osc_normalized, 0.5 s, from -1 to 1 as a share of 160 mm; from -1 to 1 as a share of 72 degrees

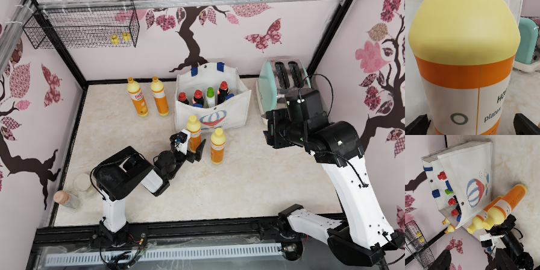R 236 -199 361, 63 29 -72, -74 -4 -67, 46. L 344 20 112, 83 -56 -6, -56 -83 1, 83. Camera -136 -8 962, 50 -1 -87, -4 -100 -2

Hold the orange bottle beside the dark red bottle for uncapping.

[0.000, 0.000, 0.000, 0.000, 0.000, 0.000, -0.04, 0.004, -0.004, -0.009, -0.001, 0.001, 0.001, -0.38]
